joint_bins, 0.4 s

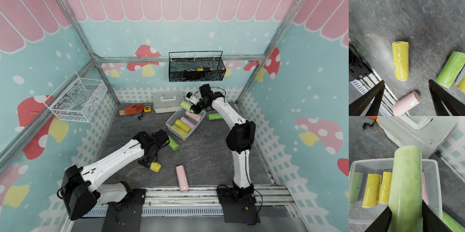R joints 17 129 126 -57 -18 -29, 511 -94 162, 36 43 -83, 77 -64 0, 37. L joints -45 78 63 -75 -11 -107, 179 176 128, 12 14 -98, 89 -45 4, 86. Camera -54 42 797, 62 -1 -78, -1 -100 0

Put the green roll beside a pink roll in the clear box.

127 136 135 129 127 126 65 128 125 119 133 128 129 232
